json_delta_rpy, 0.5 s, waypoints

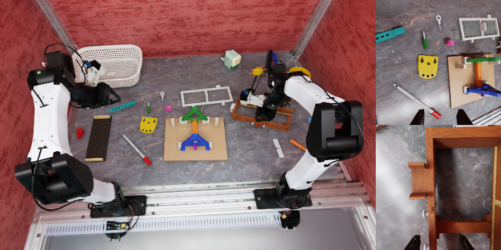R 320 -268 72, 9 16 -98, 89 -46 1, 36. L 310 284 244, 37 -44 -82, -12 -90 43, 33. Camera -133 34 831, 49 0 -87, -5 -100 -2

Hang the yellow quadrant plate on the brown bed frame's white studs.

{"right": {"position": {"x": 39.2, "y": -27.8, "z": 22.0}, "rotation": {"roll": 11.3, "pitch": -4.0, "yaw": 0.2}, "grip": 0.42}, "left": {"position": {"x": 0.0, "y": 0.0, "z": -0.1}, "grip": 0.38}}
